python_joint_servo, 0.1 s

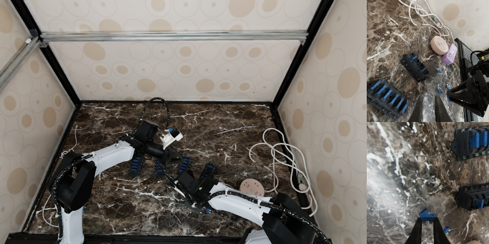R joints 52 80 43 -38 15 -12, 200 -123 60, 34 3 -94, 83 -49 28, 16. L joints -33 117 80 -14 55 7, 328 -69 134, -14 -88 -45, -81 -16 57, 15. Camera -100 -74 929, 62 -1 -79, -2 -100 -1
right.servo_j([0.901, 1.401, 0.753, -0.671, 0.255, -0.207])
right.gripper.move(0.016)
left.servo_j([-0.568, 2.044, 1.390, -0.249, 0.960, 0.114])
left.gripper.move(0.015)

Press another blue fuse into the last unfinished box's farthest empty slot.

right.servo_j([0.868, 1.293, 0.691, -0.362, 0.485, 0.267])
right.gripper.move(0.010)
left.servo_j([-0.575, 2.040, 1.388, -0.244, 0.956, 0.108])
left.gripper.move(0.016)
